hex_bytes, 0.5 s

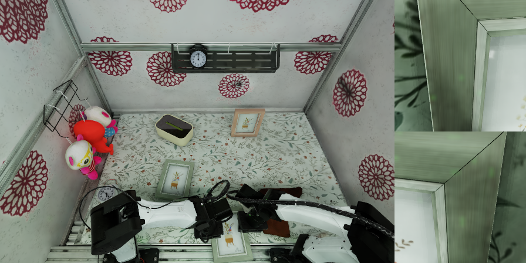R 177 861 226, -23 97 -10, 97 24 9, 27. L 55 860 208, 26 96 -4, 96 -26 9, 26. Camera 886, 0 77 64, 100 1 0

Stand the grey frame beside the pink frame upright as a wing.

9E07A847581AC306D0FFF9D294B4D483CC3E8E5FFF
